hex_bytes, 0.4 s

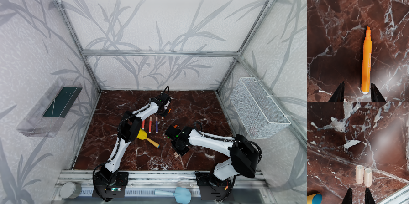R 164 834 267, -1 100 1, 57 1 -82, 20. L 82 839 562, 21 91 35, 81 3 -58, 39. Camera 884, 1 78 63, 100 -1 0

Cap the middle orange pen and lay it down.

800800800800800800CC78047FD7FA7F77FA801924
